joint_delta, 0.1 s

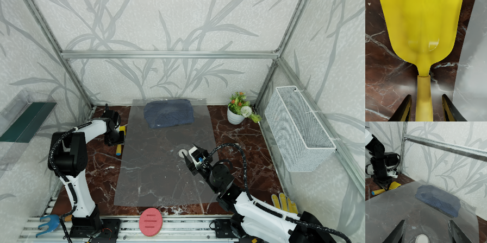R joints 44 51 14 39 9 -15, 254 -96 236, 82 57 1, 55 -80 25, 55. L joints -1 117 80 -42 -3 -12, 419 298 31, 19 3 -98, 18 -98 1, 39. Camera -121 -71 885, 63 1 -77, 0 -100 0

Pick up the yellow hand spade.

R500500500500500500499 L500491496509497505461
